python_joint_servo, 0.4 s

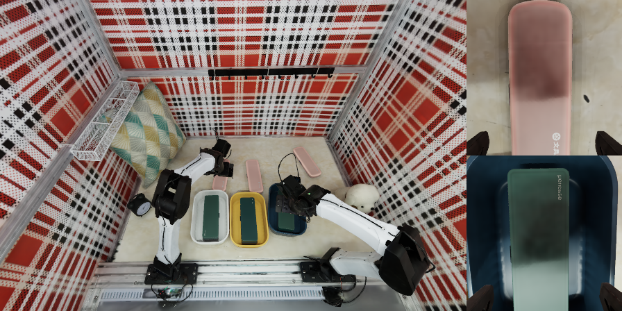R joints 36 73 50 -52 15 43, 229 -188 110, 34 -6 -94, -17 -99 0, 87. L joints -24 118 91 -44 -6 -17, 438 124 74, 34 -4 -94, -12 -99 0, 87. Camera -118 54 888, 64 0 -77, -1 -100 -1
right.servo_j([0.636, 1.270, 0.871, -0.916, 0.259, 0.752])
right.gripper.move(0.087)
left.servo_j([-0.423, 2.059, 1.596, -0.760, -0.106, -0.291])
left.gripper.move(0.087)

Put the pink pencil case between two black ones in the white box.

right.servo_j([0.183, 1.521, 1.090, -0.794, 0.061, 0.137])
left.servo_j([-0.421, 2.128, 1.468, -0.572, -0.108, -0.289])
left.gripper.move(0.088)
